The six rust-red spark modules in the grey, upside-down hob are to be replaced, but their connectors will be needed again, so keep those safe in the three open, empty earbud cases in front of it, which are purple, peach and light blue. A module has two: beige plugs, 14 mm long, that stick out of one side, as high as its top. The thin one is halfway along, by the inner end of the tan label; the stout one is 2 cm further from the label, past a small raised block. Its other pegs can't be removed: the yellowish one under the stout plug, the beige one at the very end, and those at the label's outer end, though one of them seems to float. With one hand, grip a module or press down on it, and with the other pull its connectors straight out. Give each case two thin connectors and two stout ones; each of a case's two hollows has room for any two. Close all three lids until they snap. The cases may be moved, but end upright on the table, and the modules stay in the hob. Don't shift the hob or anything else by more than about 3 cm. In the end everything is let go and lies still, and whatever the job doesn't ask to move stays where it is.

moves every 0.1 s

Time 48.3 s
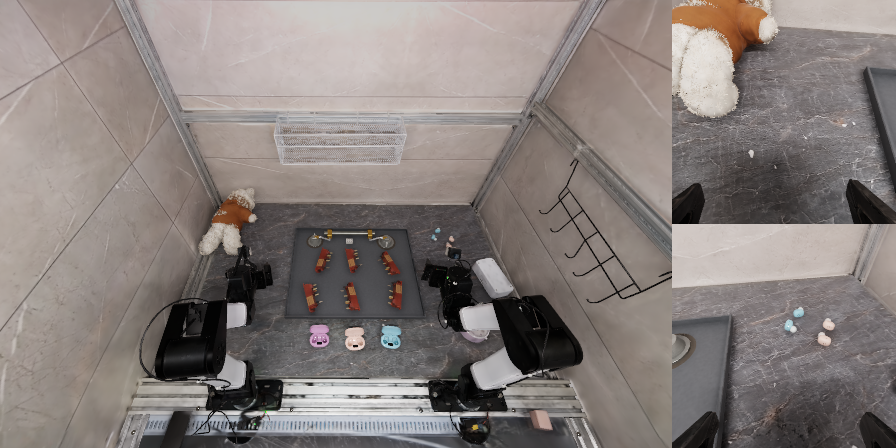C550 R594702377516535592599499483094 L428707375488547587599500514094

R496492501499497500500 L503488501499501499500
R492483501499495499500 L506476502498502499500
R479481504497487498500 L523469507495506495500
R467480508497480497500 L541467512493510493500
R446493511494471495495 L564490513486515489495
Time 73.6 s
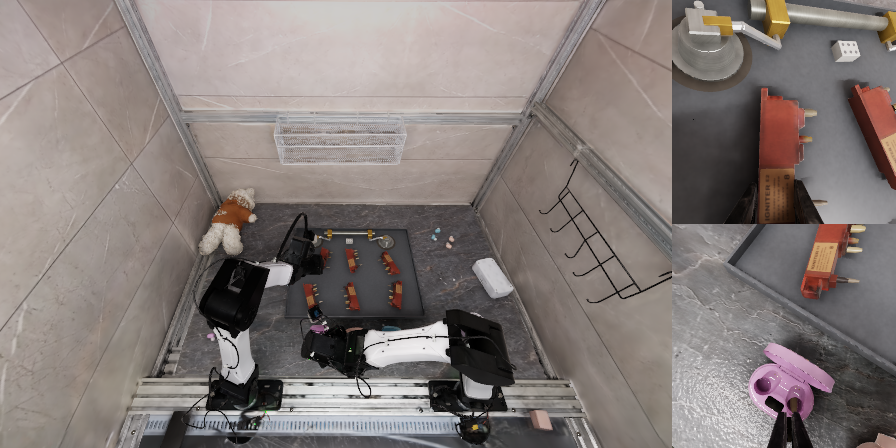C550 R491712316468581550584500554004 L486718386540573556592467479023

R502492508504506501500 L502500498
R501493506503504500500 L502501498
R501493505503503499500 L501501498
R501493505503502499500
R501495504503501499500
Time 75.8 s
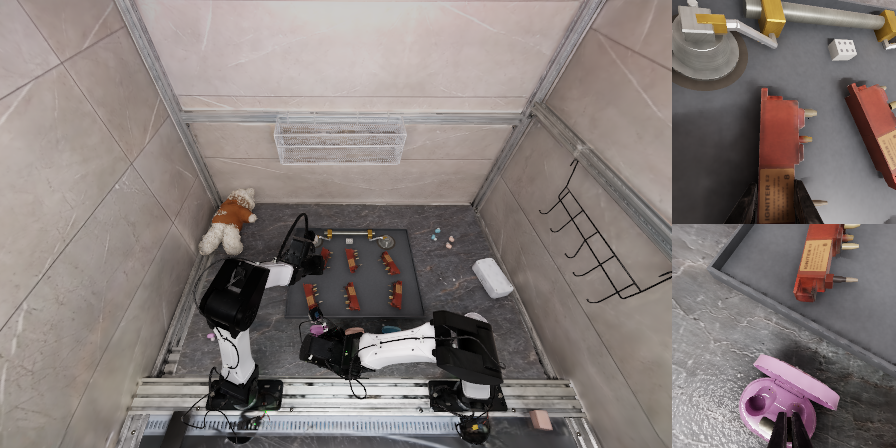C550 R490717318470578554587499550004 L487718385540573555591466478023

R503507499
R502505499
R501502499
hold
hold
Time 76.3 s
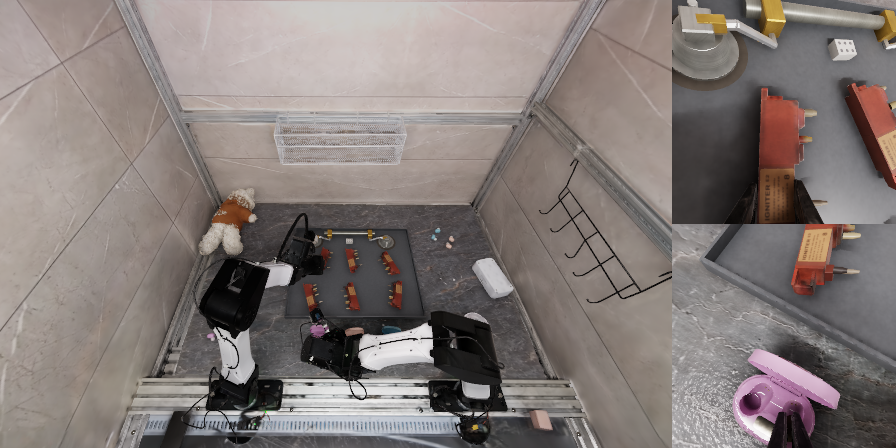C550 R491718318470578554587498550004 L487718385540573555591466478023

hold
hold
R500499500500500500514 L499500500499500500514
R500499500500500500507 L499499500500500500514
R499495500 L500492503501500500510
R499492500500500501500 L501480512506500499500
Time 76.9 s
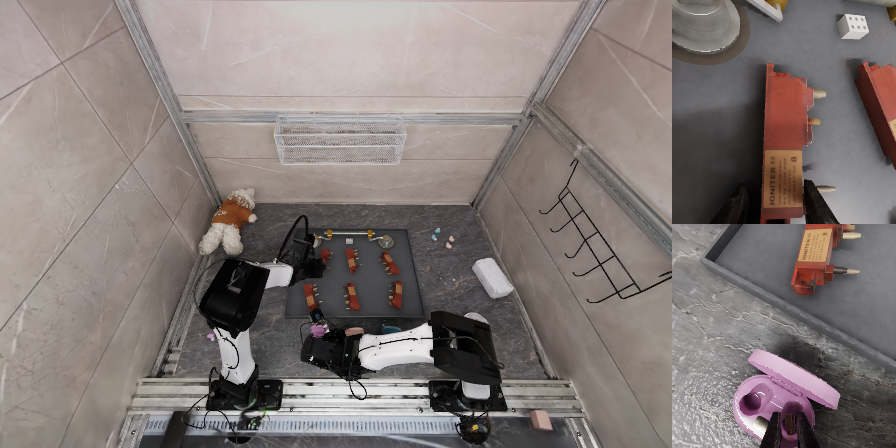C550 R491718318470578554587498550011 L486721382540577551592466479036

R496475500500500503500 L501461517509499498500
R493458501500500505500 L499444522511499497500
R498449510495501507500 L498436523513501497500
R502444519490502510500 L498434523515503497500
R518454536480503511507 L498449507515511499500
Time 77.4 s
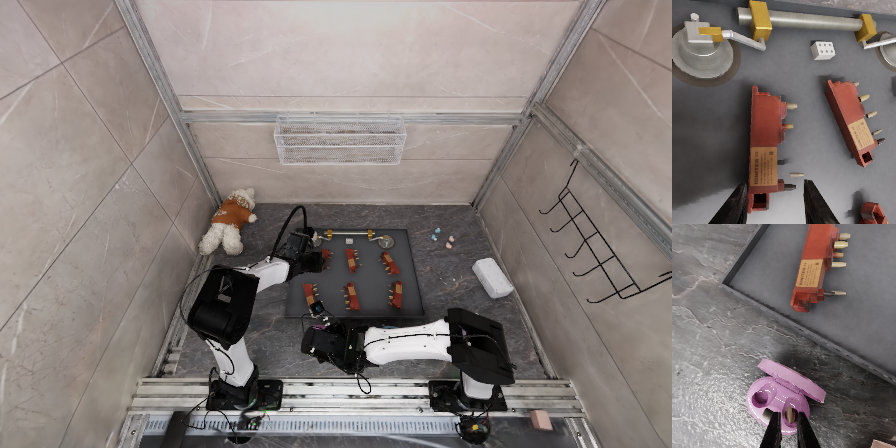C550 R491708321467580551587505548012 L486709382542574552591465476036

R534468551473504510507 L499463492514518501500
R542490558466503509518 L505471476517527501495
R542505554463501511514 L511475465520533501495
R534508545463498513515 L517478460523538501490
R525507539465496515508 L521478461526540500492
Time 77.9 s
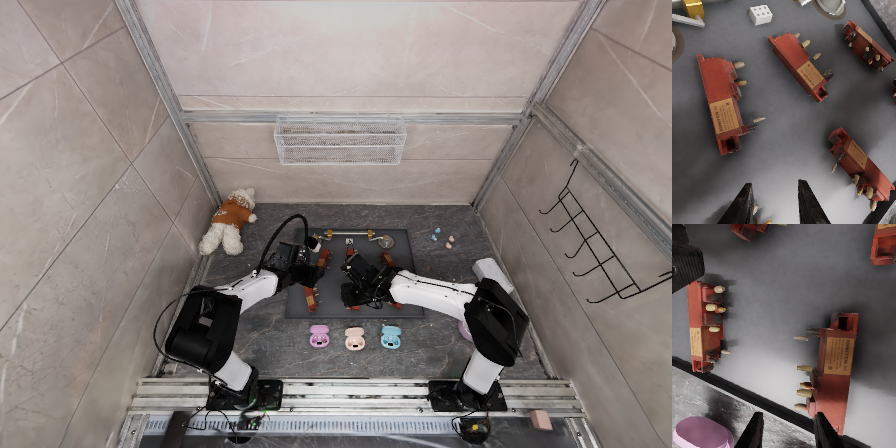C550 R511708349465590524592529526036 L487705366557571541577469445027

R515507527469495515500 L526481462527542499490
R510505517474494515500 L529484462528542498491
R503503504481494512500 L533491466529541497494
R498501498487494510500 L533498469529539496500
R494496495492495508500 L531502481527533495500
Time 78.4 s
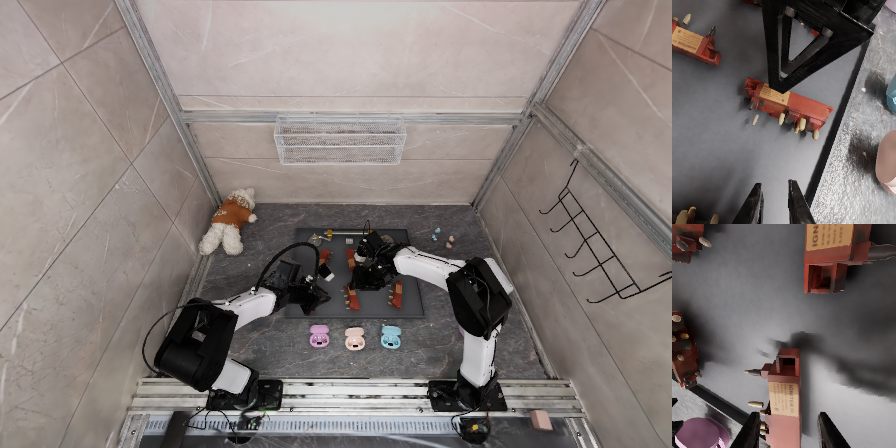C550 R517714357455589502588544516038 L495709345573565521542481411016

R493493496495496506500 L529505491525528495500
R494491498497497505500 L525502503521520495500
R495491500498497505500 L521499509518513495500
R495492500498498504500 L516491514515508494500
R496492500498498504500 L512488515513505494500
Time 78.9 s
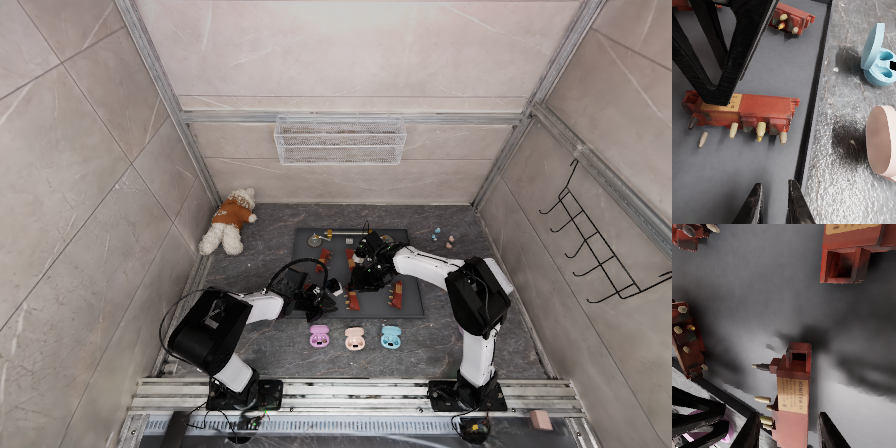C550 R516713356453588499587547517038 L500714341578562513523491403016

R497493501498499503500 L509488514511503495500
R499496501 L508488513510502496500
L508489512509502496500
L507490512509502496500
L507491511508502497500
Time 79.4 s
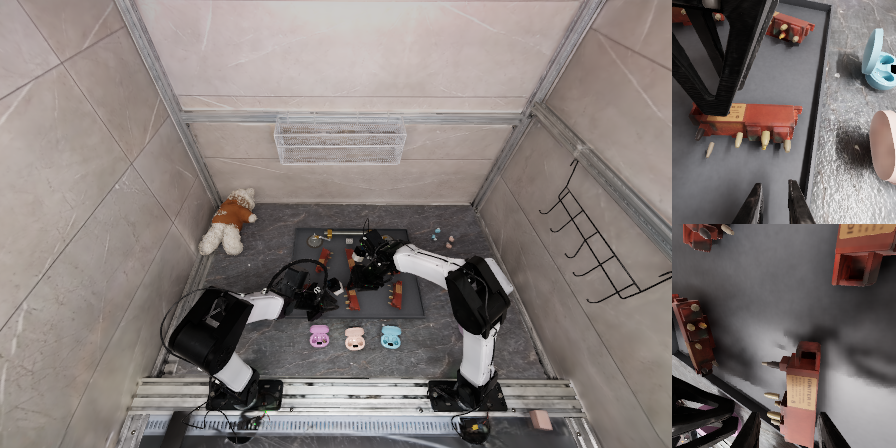C550 R515712356451587497586549516038 L501713343579559514522495403016

L506492509506501497500
L504493507504501498500
L503494505503500498500
L502496504
L501498503
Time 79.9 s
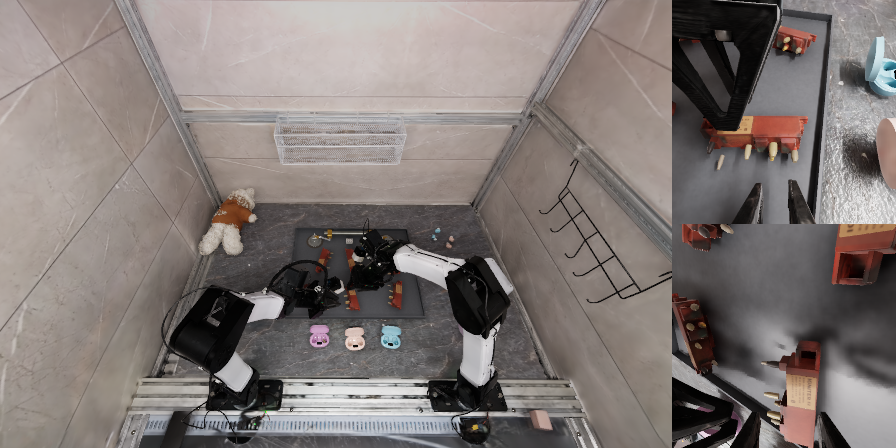C550 R515712356451587496586549516038 L502712344581557517521499402016

hold
hold
hold
hold
R500505501 L504504501
R500510502 L508507502
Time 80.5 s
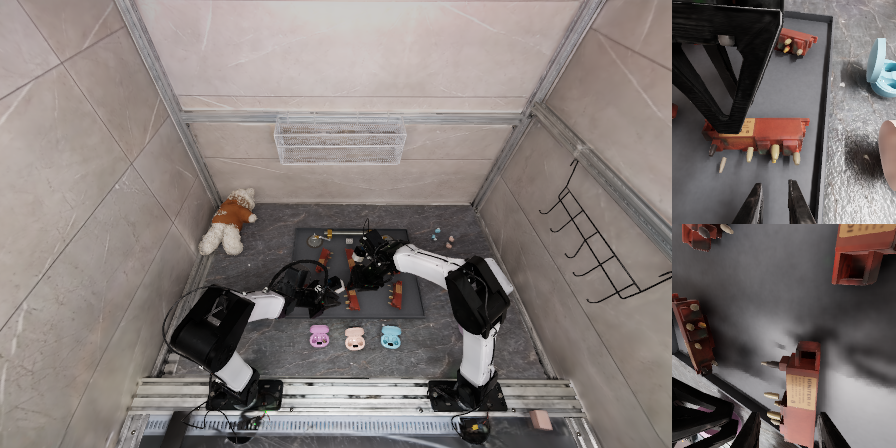C550 R515712356451587496586549516038 L503712345581556516520499402016

R498515502 L511509503
R496519501 L511508505500498501500
R496519500 L507504506501497501500
R496518499 L503501507501496501500
R498513497 L499501507501496501500
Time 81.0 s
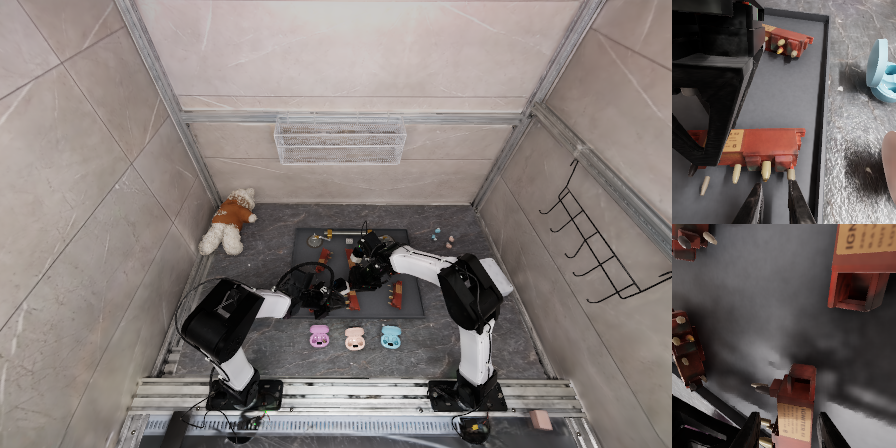C550 R514717358450587497585549517038 L507714344582556514519498402016

R499509496 L498502506501497501500
R501507495 L498502505500497502500
R501507495 L497502504500497502500
R502507494 L497501504500497502500
R502505495 L498502502
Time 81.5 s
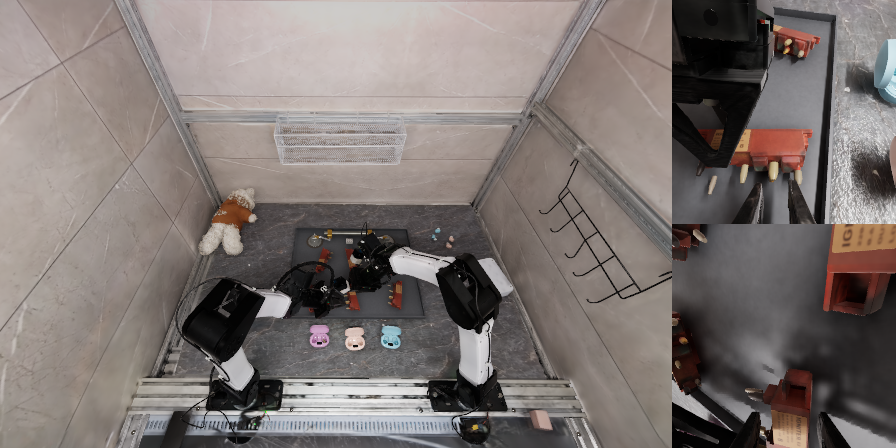C550 R514719358450587497585549517038 L507714346581557516521499402016

R500503497 L498501501
hold
hold
hold
hold
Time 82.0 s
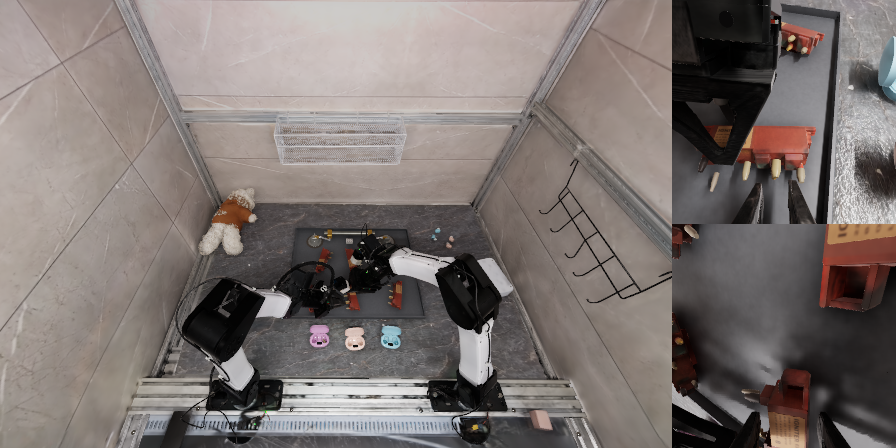C550 R514719358451587497586549516038 L506715346580558517522499402016

hold
R500500499500500500495 L504502500
R500500500500500500495 L509505501
R500500500500500500490 L513507502
R500499500501500500490 L514509504
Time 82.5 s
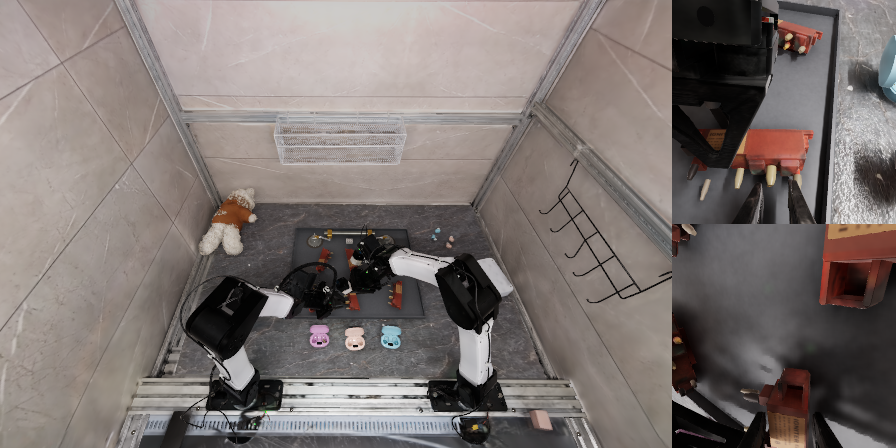C550 R514719357451587497586549516028 L508716345580558516521498402016

R500499500501500500490 L510506504
R500499500500500500490 L506502505
R500499500500500500490 L504500504
R500499500500500500495 L503500503
R500499500500500500495 L503501502
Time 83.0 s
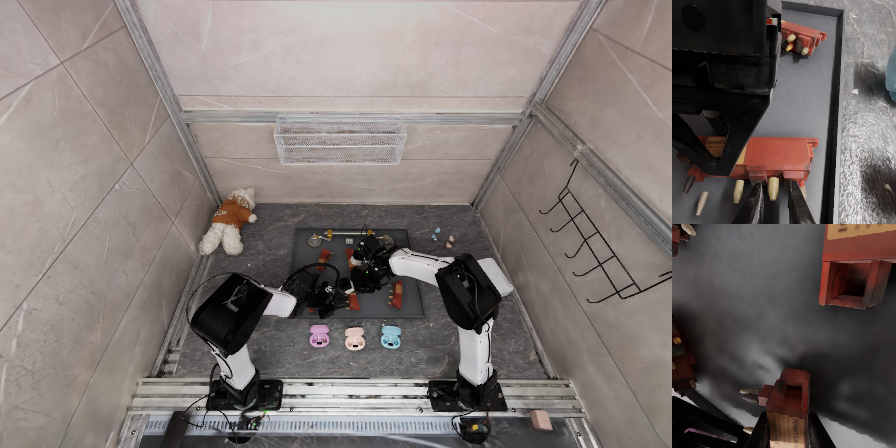C550 R514719357451587497586549516025 L510717346580558517522498402016

R500499500500500500495 L502502501
R500499500500500500505 L502501500
hold
hold
hold
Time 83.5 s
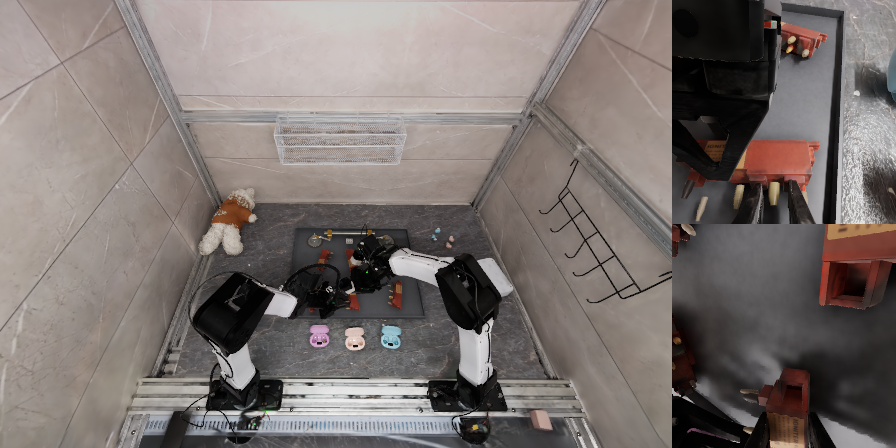C550 R514719357451587497586549516025 L510717346580557517522499402016

hold
hold
L500501500500500500495
L500502500500500500495
L500501500500500500493
L500501499500500500494
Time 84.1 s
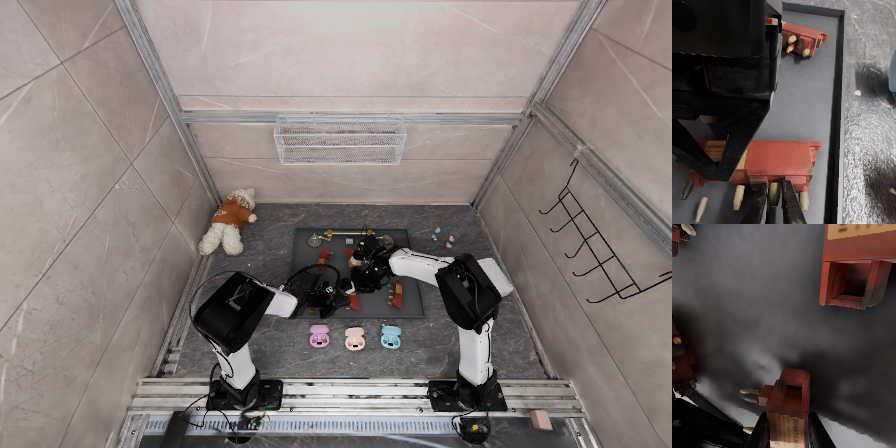C550 R514719357451587497586549516025 L510718347580557517522499402009

L500500499500500500495
L500500498500501499495
L496491497500501499495
L491482496500500499495
L483481495500500500505
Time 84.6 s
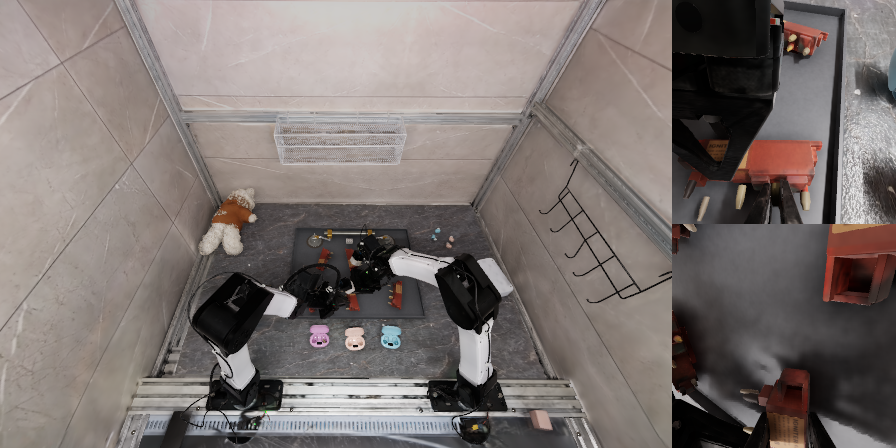C550 R514719357451587497586549516025 L510717346580558517522499402006

L478480493
R503500504 L475480495502501498500
R507502505 L474481496502502497500
R509503505501501497500 L476480493502502497500
R504501502 L478483489501502499500
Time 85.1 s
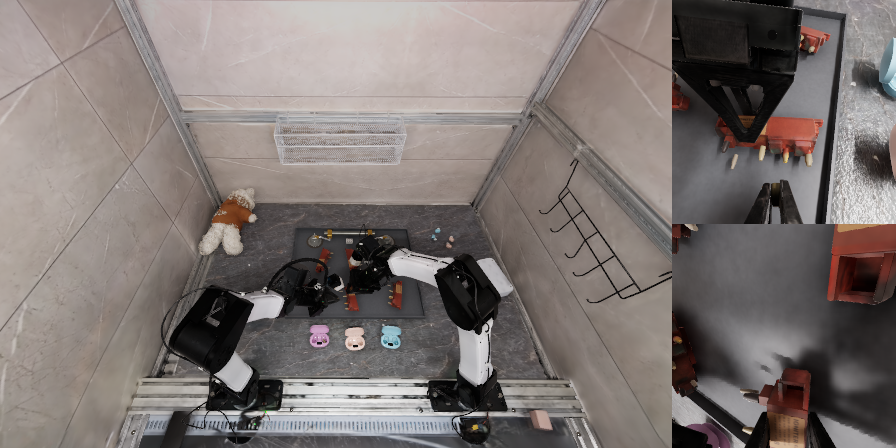C550 R514719357452587497586548516024 L501711346579558520525500403006

L476482474496494505500
L474479465492487510500
L470478453488476516500
L468485446484469520500
L463505442480463523500
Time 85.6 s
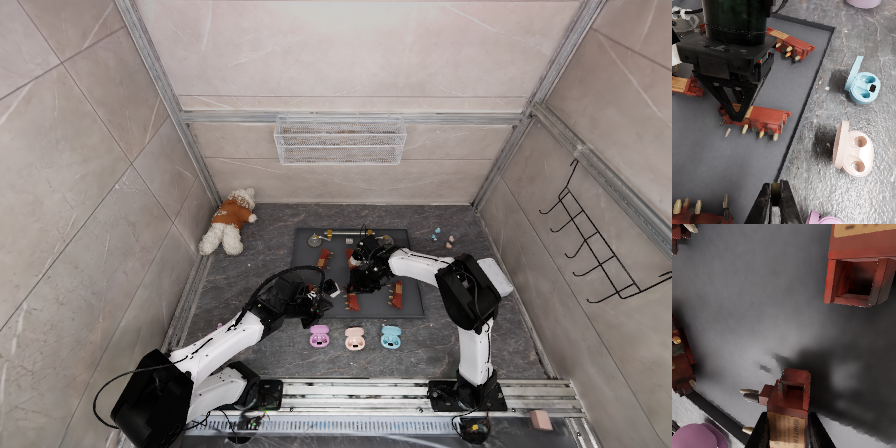C550 R514719357452588497586548517024 L496696332570564531540501408006

L456522446478459525500
L455536459479460525500
R498500499 L456539471484462523500
R498500499 L463536487490469518500
L471534495495476513500
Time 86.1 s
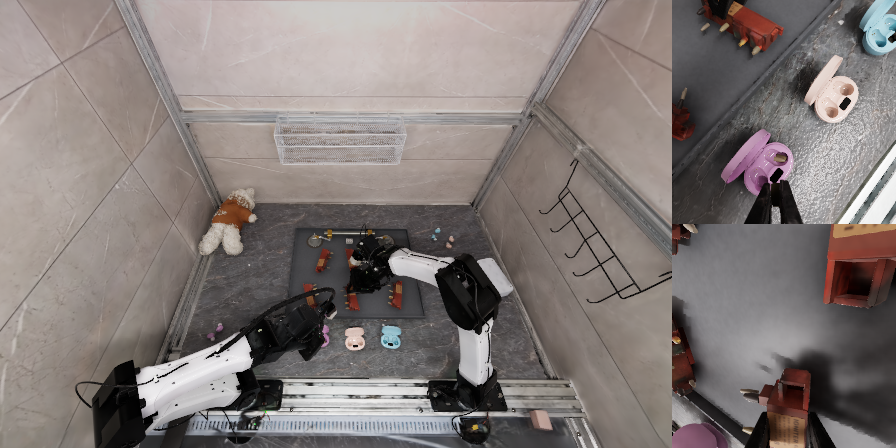C550 R514719357452588497586548517024 L488705315542584534568496426006

L477526501498483508500
L483515503500489505500
L491503504502494502500
L494500504502496501500
L494500504502497501500
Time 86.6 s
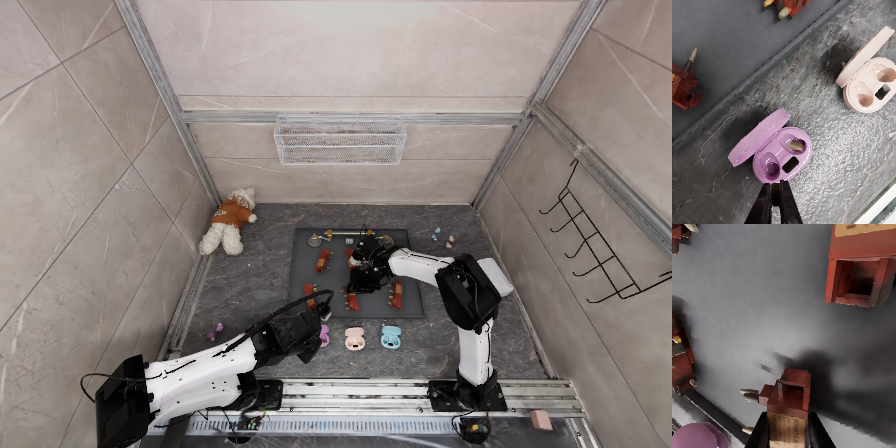C550 R514719357451587497586548517024 L484710315534587536575498434006

L494500503502498501500
L495500503502498501500
L496501502
L497501501
L498501500
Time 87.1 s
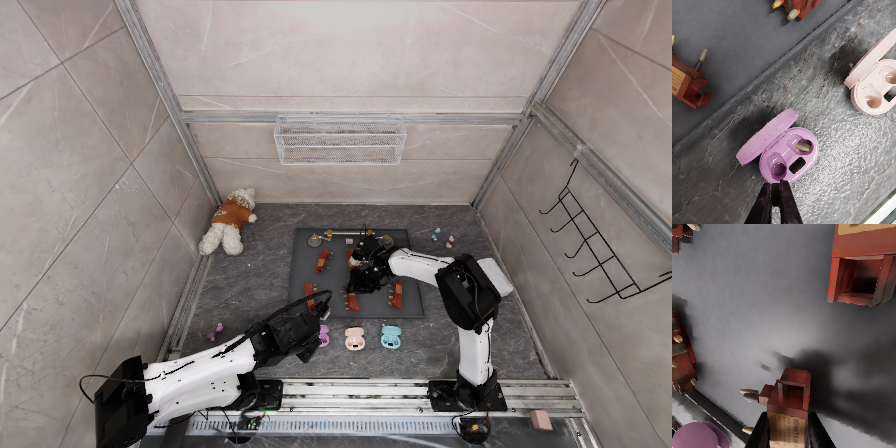C550 R514719357451587497586549517024 L483710316532587538576500435006

hold
hold
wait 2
L500506499
L500510499
L501517499
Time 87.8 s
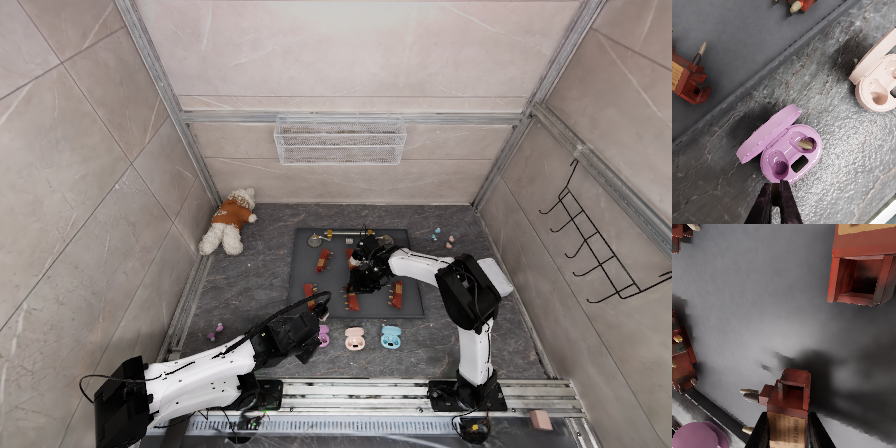C550 R514719357451587497586549517024 L483712316532587538576500435006

L504520501
L505518502
L507513503
L508504504502501497500
L508500503502501497500
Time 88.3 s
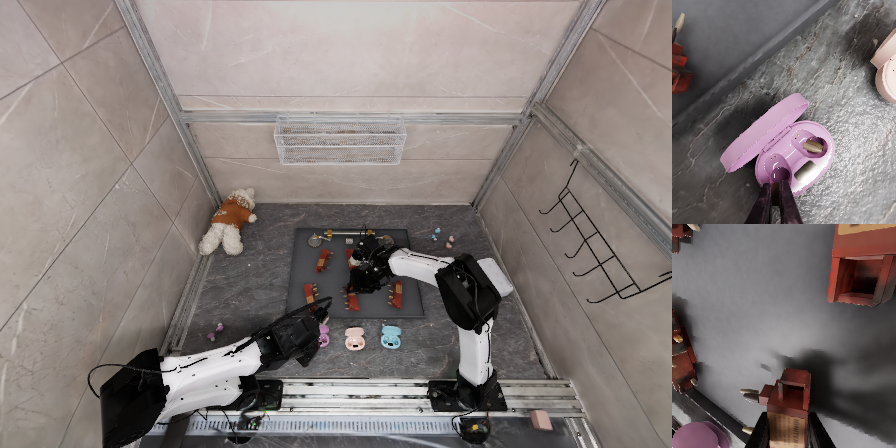C550 R514719357451587497586549517024 L482718315531587538576501436006

L506498502
L504499501
L503500500
L503500500
L502501500
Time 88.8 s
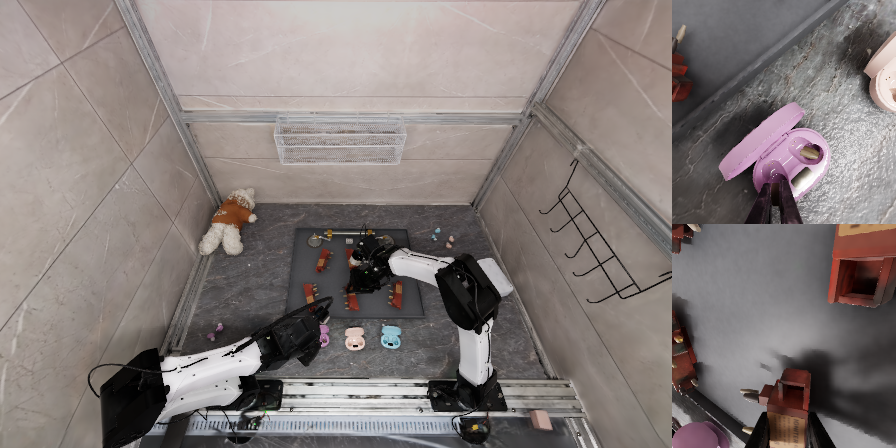C550 R514719357451587497586549517024 L483718316532586538576500435006

hold
hold
hold
hold
L500500499500500501514
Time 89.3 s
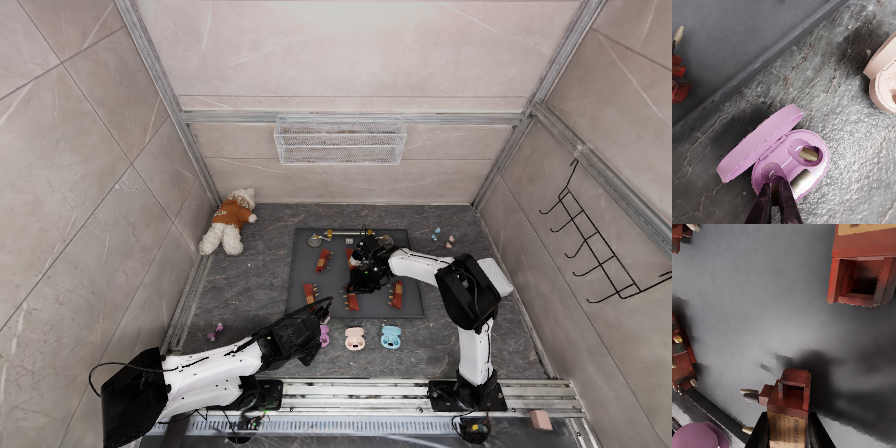C550 R514719357451587497586549517024 L484718316533586538576500435008

L500499500500500500505
L501495501
L502492502501499499495
L504478503502499497500
L506464505503499496500
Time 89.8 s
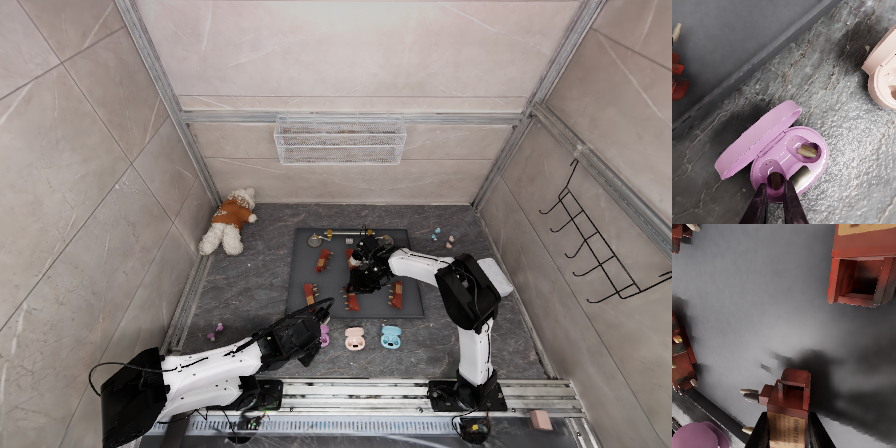C550 R514719357451587497586549517024 L483718315532587538576501435011

L510455513505504493500
L511455518506508492500
L513472530506517492500
L518483539506525491500
L529491549509533486508
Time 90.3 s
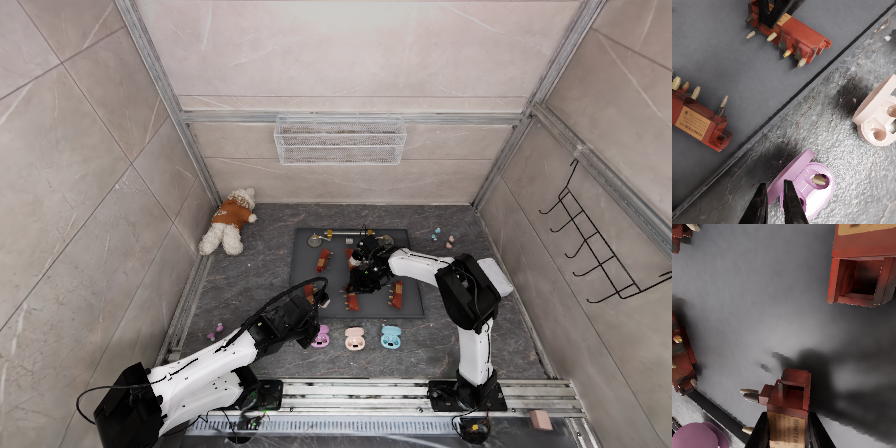C550 R514719357451587497586549517024 L485708327542581540571498429012

L541491555513540481508
L548490554516542476507
L551485554520542473500
L549484545521537474500
L544486536519532477500
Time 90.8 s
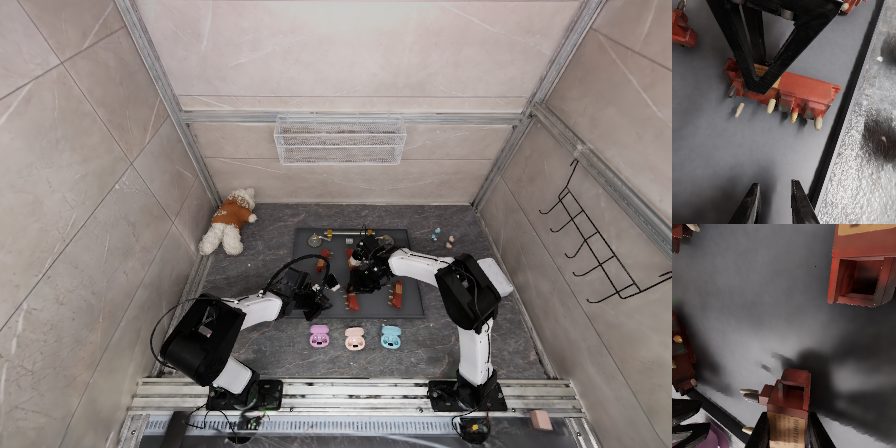C550 R514719357451587497586549517024 L496716345568570522539492408020

L536485523516523482500
L528485516512516487500
L518484510509510490500
L512485507506507492500
L508487504504505494500
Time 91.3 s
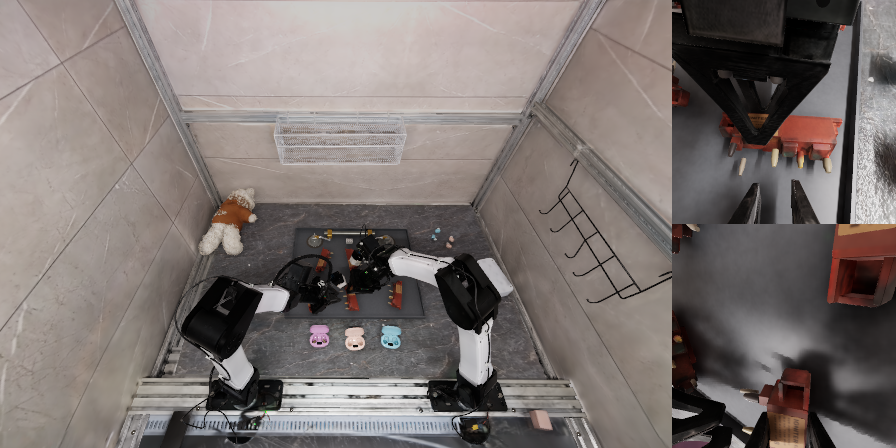C550 R514719357451587497586549517024 L503715350577561519526498403020

L507489503502504495500
L507491502502504495500
L506491503502504495500
L505492502501503496500
L504495501501502498500
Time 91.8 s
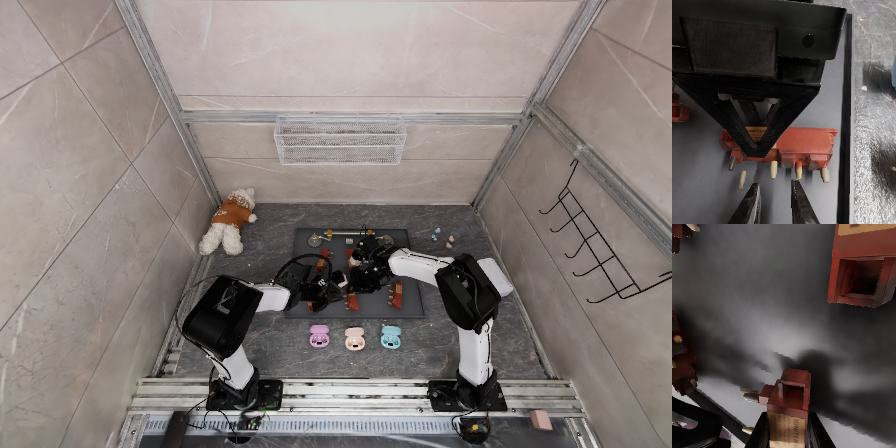C550 R514719357451587497586549517024 L505713350580558518522499403020

L501497501
hold
hold
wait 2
L501504501
L503508501499501500500
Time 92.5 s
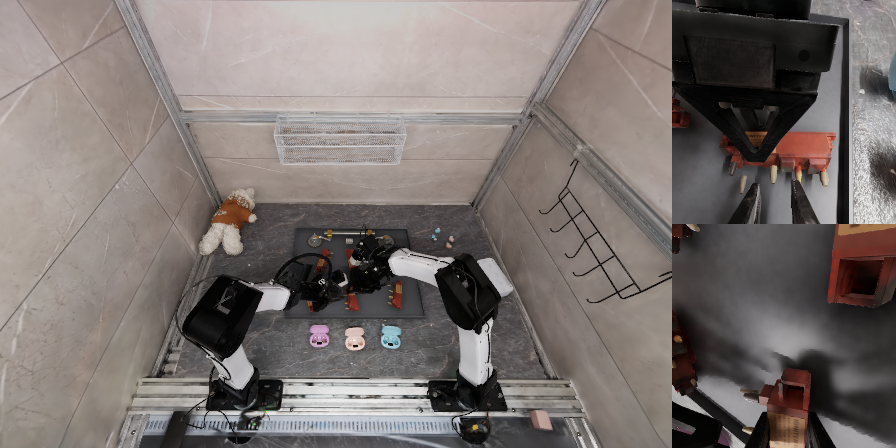C550 R514719357451587497586549517024 L505713351580557517521499402020

L507512502
L510513503
L512509503
L512505503
L510502501
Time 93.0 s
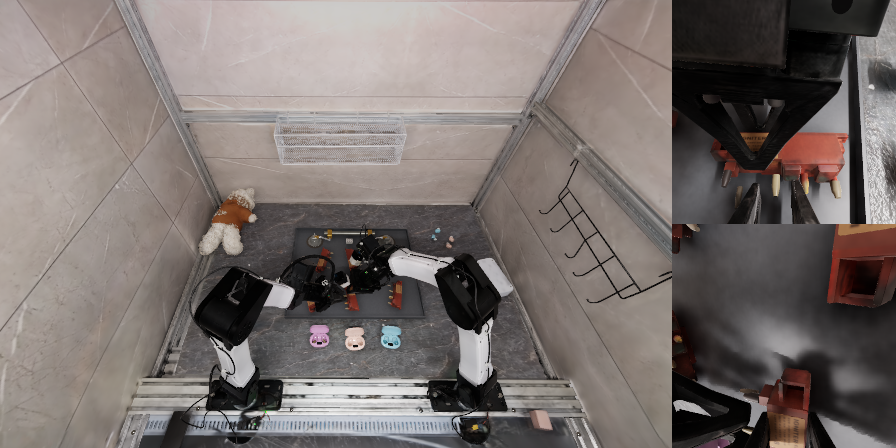C550 R514719357451587497586549517024 L507717352581557515520498402020

L506501501
L504501501
L503502500
L503502500
L502502500
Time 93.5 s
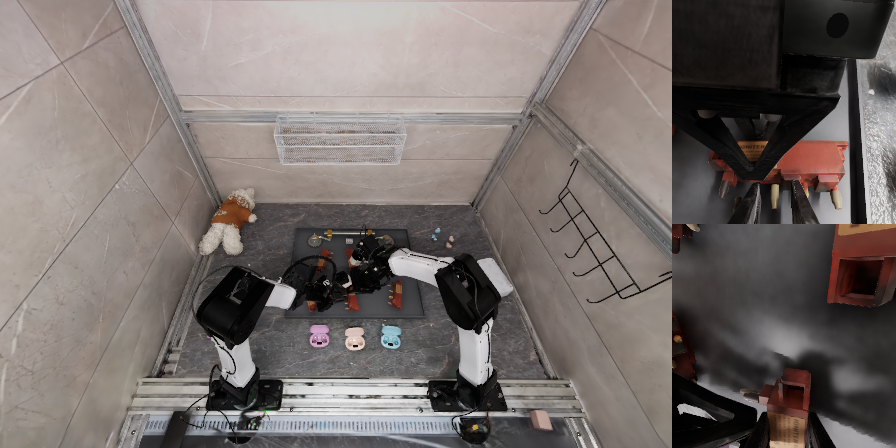C550 R514719357451587497586549517024 L509717352581556515520498402020

L500502501
L499502501
hold
hold
hold
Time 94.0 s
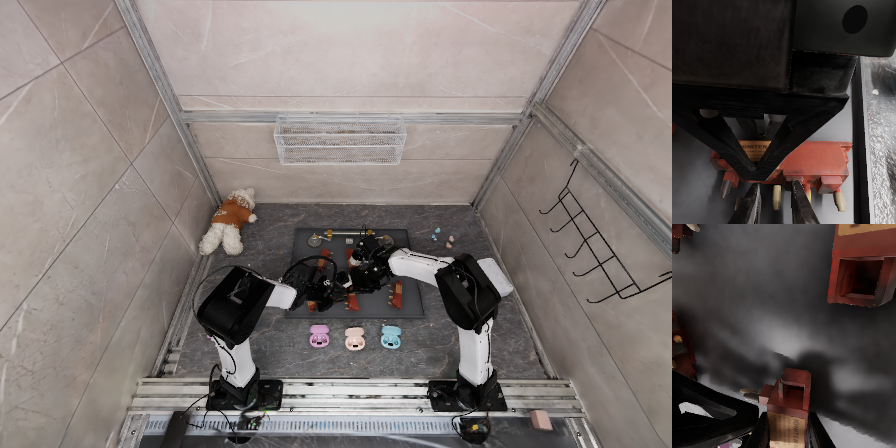C550 R514719357451587497586549517024 L509717352581557517521499402020

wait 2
L500500499500501500495
L500501499500501500495
L500501499500501500491
L500501499500500500492
L501500499500500500493
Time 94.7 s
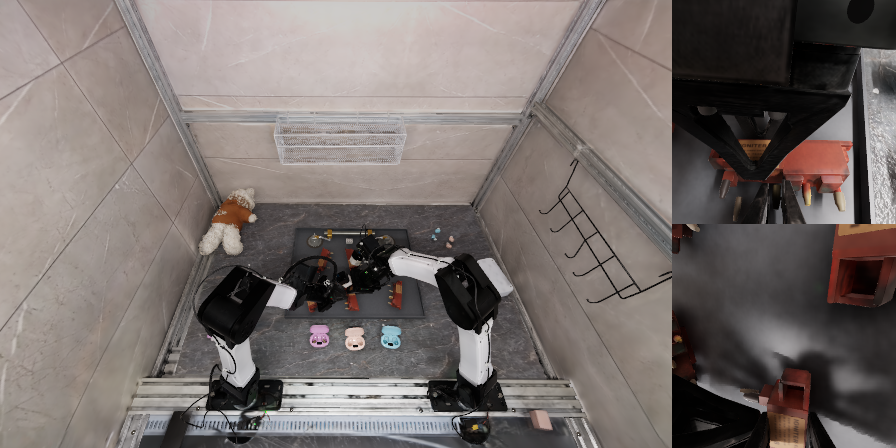C550 R514719357451587497586549517024 L509718352580557516521498402007

L501500499500500500495
L497491499500500500495
L493482498
L486480496
L481478495
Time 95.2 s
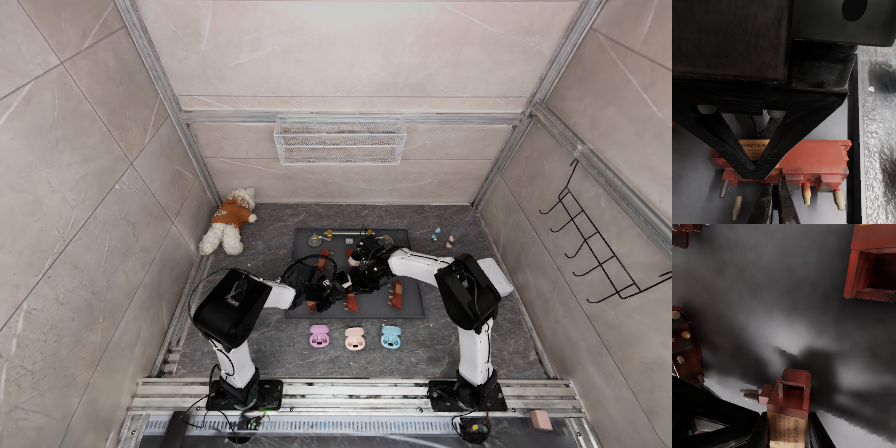C550 R512718356448586495584552517024 L507716351579559516522497402004

R503502502 L478479495502501498505
R508505501501502497500 L476481493502502498500
R512508500500502495500 L475481490501503497500
R511507498499502496500 L477481489501503497500
R504502497 L486477483497498502500
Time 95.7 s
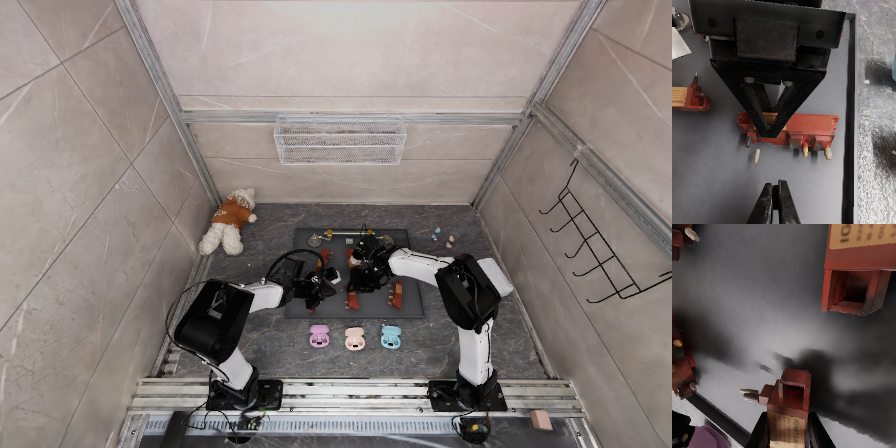C550 R514719358451587498586548516024 L499710352579558519524500403004

R498499496 L494473476494493507500
R499499496 L498465466490483514500
R499499496 L498462459487475519500
R499499496 L486474452483466523500
R499499496 L472486452482459525500
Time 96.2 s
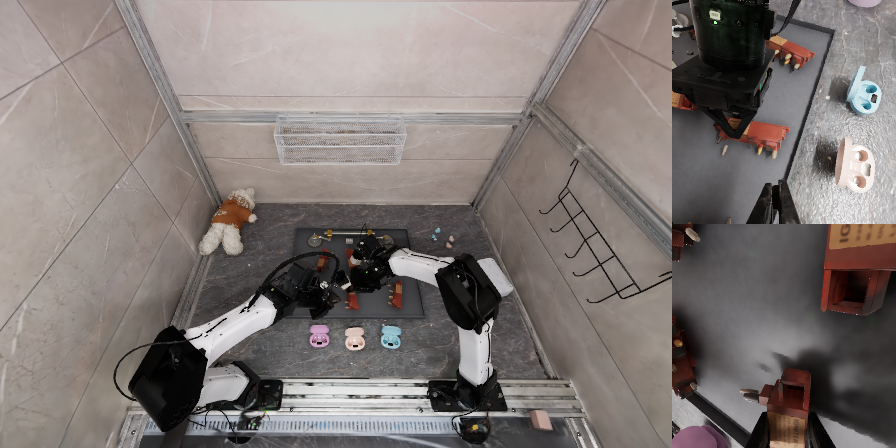C550 R514719358451587498586549516024 L502694336567570526538499407004

R499499496 L455512451483456524500
R499500496 L445529453485456523500
R499499497 L444538464490462518500
R500499498 L447543473493468514500
L459536487497477509500
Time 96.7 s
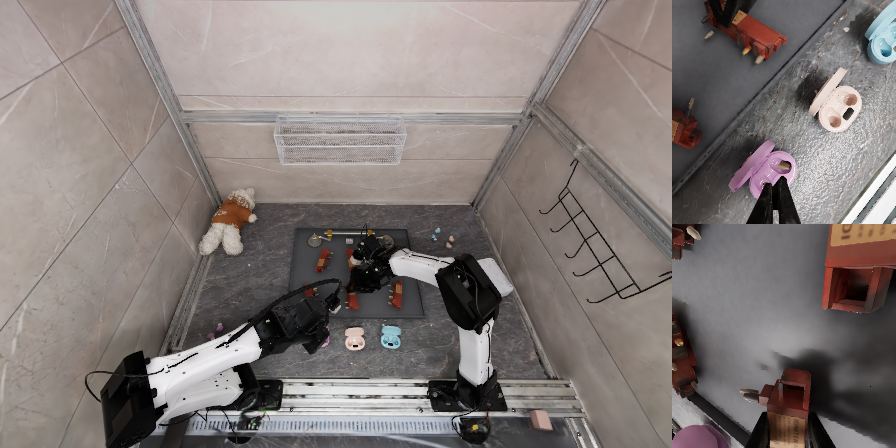C550 R514719358450587498586549516024 L489703318538586533568498427004

L472525495500484505500
L484517502502490502500
L491513504503493500500
L495508504503495499500
L497503504503496499500
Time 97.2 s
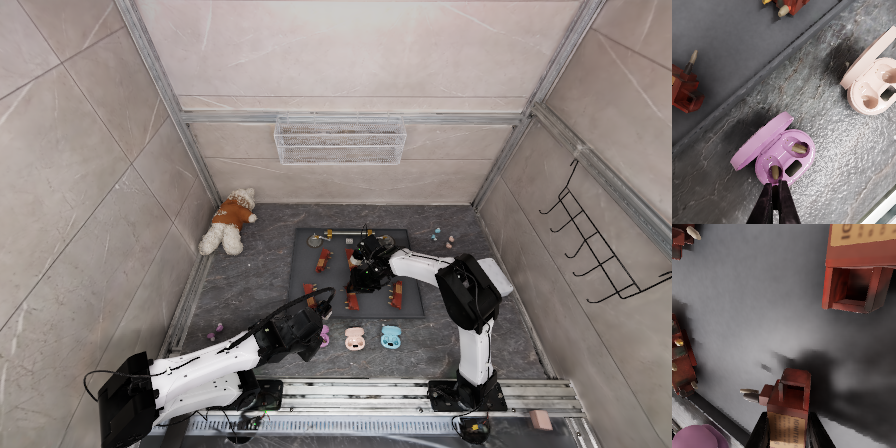C550 R514719358450587498586549516024 L485710316533588535575499434004

L497500504503497499500
L496500504503497500500
L495501503502497501500
L494501503502497501500
L495500502
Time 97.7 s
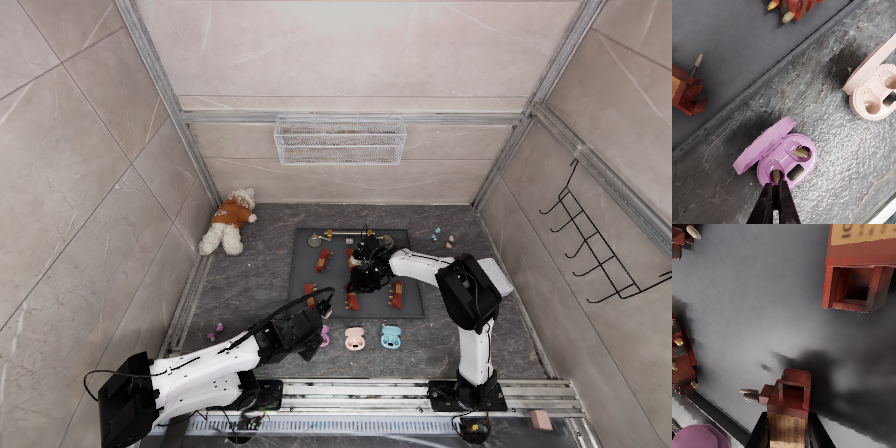C550 R514719358450587498586549516024 L485710317533587537576499435004

L496500501
L498499501
hold
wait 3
L500506499
L501511499
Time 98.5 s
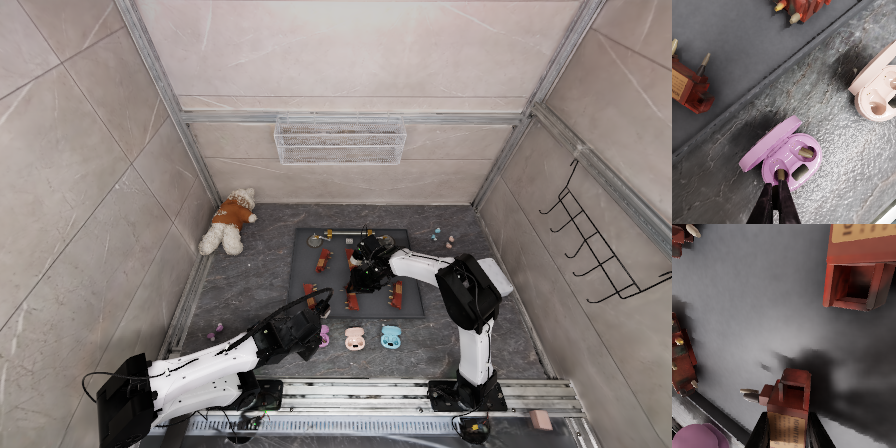C550 R514719358450587498585549516024 L484710317532587539577500436004

L501518499
L503521500
L505518501
L507512503
L508504504502501497500
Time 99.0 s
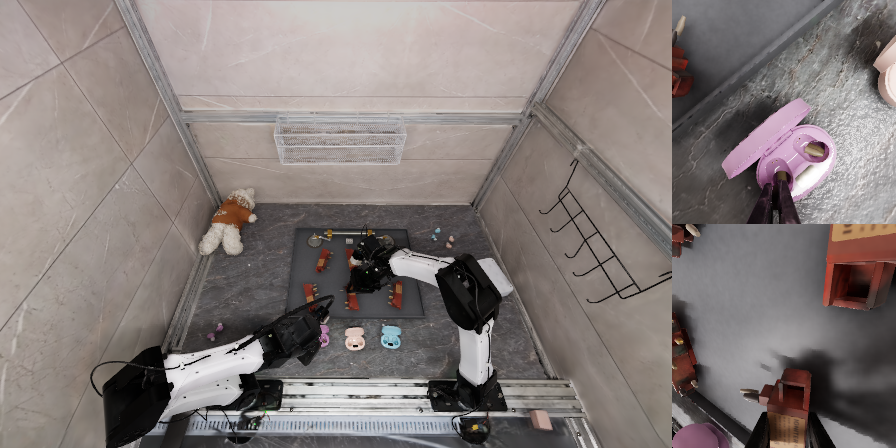C550 R514719357450587498585549516024 L483719316530588537577501436004

L507500504502501497500
L506499503
L504499502
L503500501
L502500501
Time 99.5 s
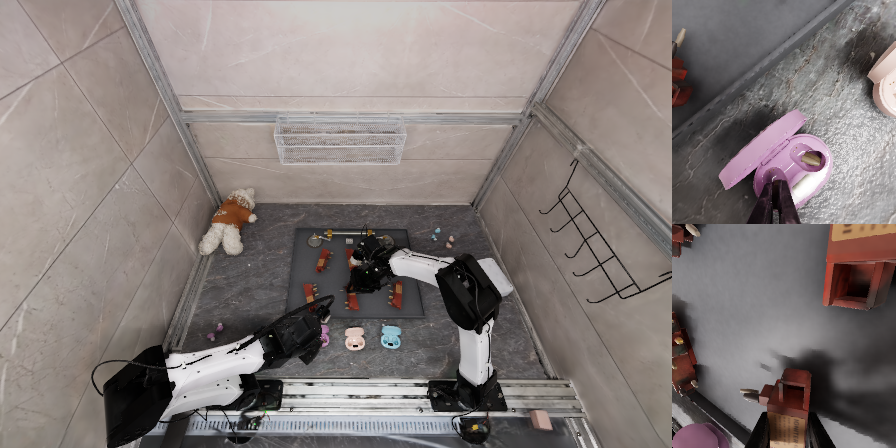C550 R514719357450587498585549516024 L484718317532587538577500436004

hold
hold
hold
hold
hold
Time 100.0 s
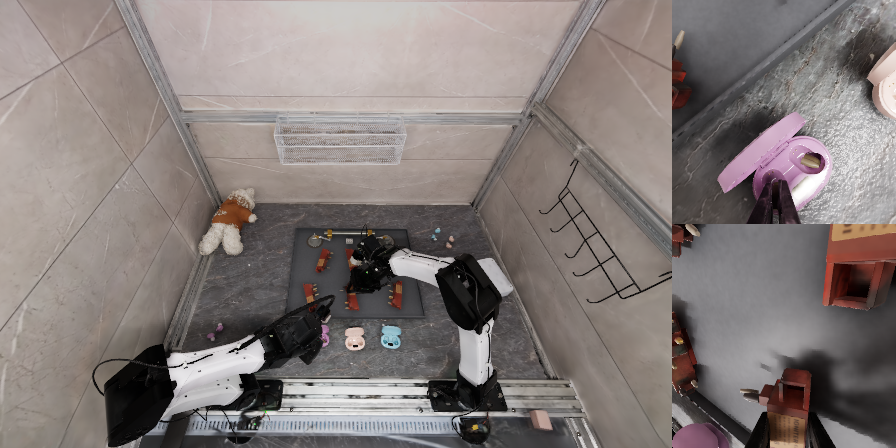C550 R514719357450587498585549516024 L484718317532587538577500436004

R499499501500500500514 L501500500500500500514
R500499501500500500514 L501499500500500500506
R499495502501500500510 L503493501501500498500
R497490505503500502500 L505486503502500497500
R497474509505500503500 L506472504503500496500
